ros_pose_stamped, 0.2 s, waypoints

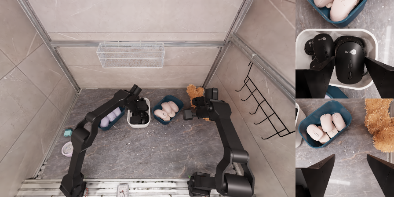R 343 -340 195, 47 5 -88, 11 -99 0, 65. L 409 -3 110, 17 -31 -94, -98 -8 -16, 55. Camera -48 -56 803, 65 -1 -76, -1 -100 0
right_pose: {position: {x: 0.3432, y: -0.3397, z: 0.1948}, orientation: {x: -0.968, y: -0.052, z: -0.244, w: 0.011}}
right_gripper: {position: 0.0653}
left_pose: {position: {x: 0.4088, y: -0.0026, z: 0.1096}, orientation: {x: 0.713, y: -0.678, z: 0.172, w: 0.054}}
left_gripper: {position: 0.0551}

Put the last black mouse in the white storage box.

right_pose: {position: {x: 0.3432, y: -0.3399, z: 0.1948}, orientation: {x: -0.968, y: -0.051, z: -0.244, w: 0.011}}
right_gripper: {position: 0.0665}
left_pose: {position: {x: 0.4106, y: -0.0046, z: 0.1098}, orientation: {x: 0.707, y: -0.684, z: 0.171, w: 0.053}}
left_gripper: {position: 0.0441}
